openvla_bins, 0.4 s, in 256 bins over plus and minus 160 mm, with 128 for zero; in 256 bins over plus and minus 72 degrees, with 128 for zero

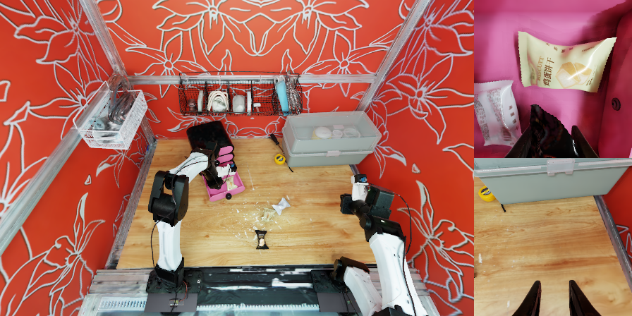R 436 157 794, 9 -17 98, 99 7 -7, 31. L -95 126 967, 18 55 82, 37 73 -57, 35. Camera 874, -1 -64 -77

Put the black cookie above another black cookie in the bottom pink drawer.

128 128 128 128 128 128 83 128 129 127 127 128 128 93
